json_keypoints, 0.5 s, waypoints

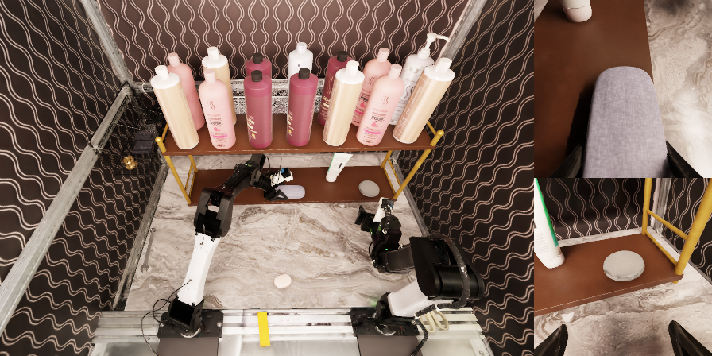R 361 -350 89, 94 -18 -30, -21 -97 -7, 92. L 486 -14 50, 0 -78 -62, -100 -4 5, 61. Camera -122 51 907, 63 1 -78, -1 -100 -2
{"right": {"points": [249.1, -327.7, 125.5, 373.3, -295.0, 93.1, 349.4, -404.4, 85.6]}, "left": {"points": [486.1, 80.4, 124.7, 445.5, -15.3, 52.4, 526.3, -12.2, 48.2]}}

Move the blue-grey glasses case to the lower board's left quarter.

{"right": {"points": [249.1, -327.7, 125.6, 373.3, -295.0, 93.2, 349.4, -404.4, 85.7]}, "left": {"points": [487.3, 78.9, 147.6, 451.0, -18.0, 76.0, 526.7, -15.8, 74.7]}}
